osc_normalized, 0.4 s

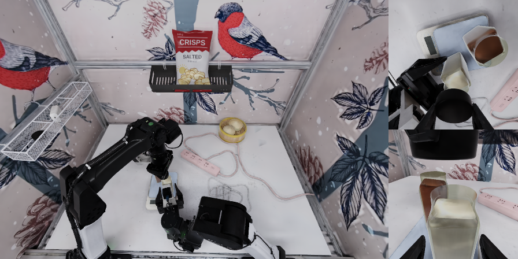R 263 90 77, 96 26 -5, 26 -97 2, 65. L 277 97 184, -3 -3 -100, 97 -24 -2, 41. Camera -88 -37 802, 70 2 -71, 2 -100 -1

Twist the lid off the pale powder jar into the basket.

[-0.105, -0.035, 0.051, -0.034, 0.071, 0.007, -0.42, 0.092, 0.271, 0.110, -0.114, -0.084, -0.007, 1.00]
